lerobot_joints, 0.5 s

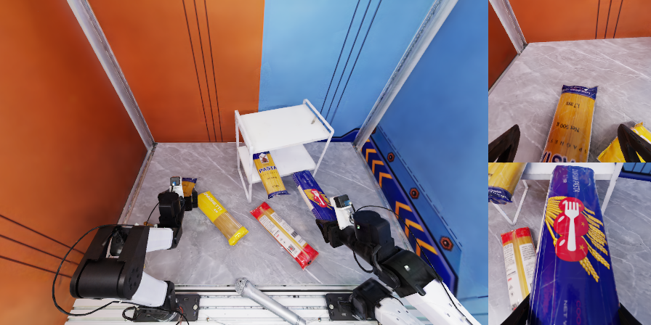R joints 26 34 31 -35 6 6, 224 -218 170, 76 24 -60, 30 -95 0, 61. L joints -1 90 21 47 -8 2, 387 321 90, 92 14 -37, 11 -99 -10, 96. Camera -54 57 792, 65 0 -76, 0 -100 -1
{"right_j1.pos": 26.3, "right_j2.pos": 33.5, "right_j3.pos": 30.7, "right_j4.pos": -35.0, "right_j5.pos": 6.4, "right_j6.pos": 5.6, "right_grip.pos": 63, "left_j1.pos": -1.4, "left_j2.pos": 89.9, "left_j3.pos": 21.1, "left_j4.pos": 47.3, "left_j5.pos": -8.3, "left_j6.pos": 2.3, "left_grip.pos": 99}

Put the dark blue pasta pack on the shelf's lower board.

{"right_j1.pos": 23.4, "right_j2.pos": 53.2, "right_j3.pos": 36.1, "right_j4.pos": -12.1, "right_j5.pos": 6.0, "right_j6.pos": 3.8, "right_grip.pos": 21, "left_j1.pos": -1.4, "left_j2.pos": 89.9, "left_j3.pos": 21.1, "left_j4.pos": 47.3, "left_j5.pos": -8.3, "left_j6.pos": 2.3, "left_grip.pos": 99}
